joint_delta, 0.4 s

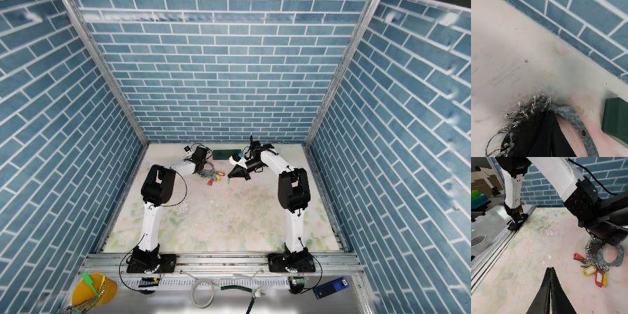R joints 17 121 101 -68 -68 -81, 347 -34 186, -26 89 -36, 96 24 -11, 2. L joints -20 134 93 -9 -30 -49, 560 188 34, 70 28 -66, 54 -81 23, 1. Camera -131 -50 894, 65 -1 -76, -1 -100 1

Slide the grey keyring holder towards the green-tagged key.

R500500500500500500499 L465619733197372540499
